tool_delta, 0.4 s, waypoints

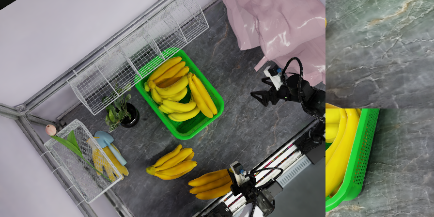R 380 1384 286, -75 59 31, 60 41 69, 91. L 271 1451 -48, -44 66 61, 86 11 50, 14. Camera 1587, 0 99 14, 100 0 0

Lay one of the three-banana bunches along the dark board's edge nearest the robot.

R500500500 L494493516506511493486
